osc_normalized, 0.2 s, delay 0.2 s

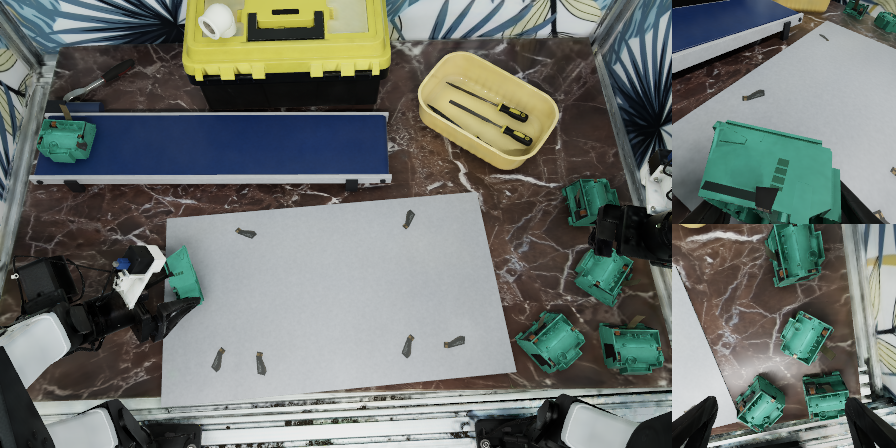R 251 -408 178, 23 -5 -97, -21 -98 0, 93. L 236 245 61, 48 -74 -46, -78 -60 16, 70. Camera -4 6 871, 39 -1 -92, -2 -100 0

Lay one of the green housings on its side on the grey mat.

[0.000, 0.000, 0.000, 0.000, 0.000, 0.000, -1.00, -0.005, -0.010, -0.039, -0.013, -0.011, -0.023, -0.22]
